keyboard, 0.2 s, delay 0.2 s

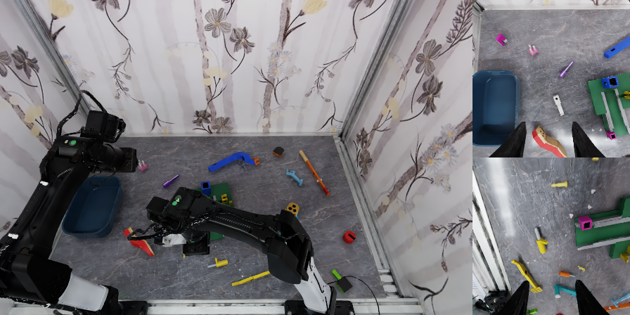R -103 751 291, 11 99 7, -5 -7 100, 45. L -337 619 490, -1 85 52, 100 0 1, 45. Camera 903, 0 77 64, 100 0 0

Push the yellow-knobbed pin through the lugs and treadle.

R> f18 s6 k1 q2 l2 x1 L> x1
